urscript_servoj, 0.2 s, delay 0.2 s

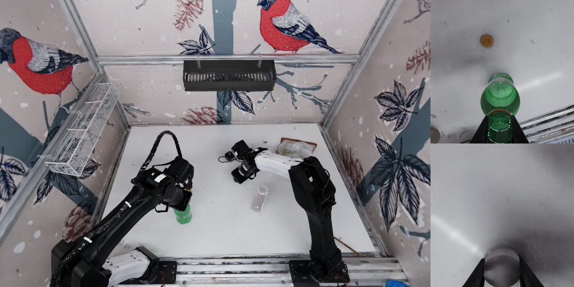R joints 33 123 87 -38 -2 -7, 388 -49 14, 20 18 -96, 65 -76 -1, 39. L joints -32 68 62 -70 -3 -10, 199 192 165, 23 -7 -97, -37 -93 -2, 24. Camera -129 63 888, 64 0 -77, -1 -100 0
servoj([0.5838, 2.1498, 1.5164, -0.6599, -0.0306, -0.1260]) # right
rq_move(152) # right
servoj([-0.5504, 1.1849, 1.0793, -1.2160, -0.0483, -0.1673]) # left
rq_move(190) # left

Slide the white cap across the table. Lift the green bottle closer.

servoj([0.5700, 2.1479, 1.5148, -0.6766, -0.0291, -0.1353]) # right
rq_move(169) # right
servoj([-0.5484, 1.1589, 1.0342, -1.1739, -0.0332, -0.1578]) # left
rq_move(208) # left
